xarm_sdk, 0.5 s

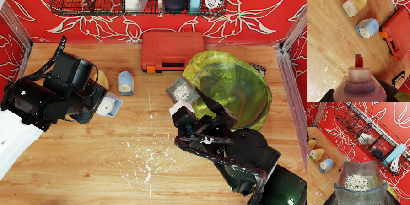R 248 -87 388, 88 45 -16, 45 -67 59, 54. L 323 151 261, 50 -16 -85, 69 -52 50, 54. Camera 12 -24 838, 46 3 -89, 2 -100 -2
right.set_servo_cartesian([248.2, -87.1, 387.9, 105.6, -52.3, 104.4])
right.set_gripper_position(492)
left.set_servo_cartesian([322.7, 150.7, 261.2, 149.5, -8.8, 57.9])
left.set_gripper_position(499)

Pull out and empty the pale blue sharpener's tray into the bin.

right.set_servo_cartesian([306.0, -205.2, 392.1, 117.1, -8.8, 80.4])
right.set_gripper_position(117)
left.set_servo_cartesian([328.5, 157.1, 247.0, 155.9, 11.7, 57.3])
left.set_gripper_position(124)
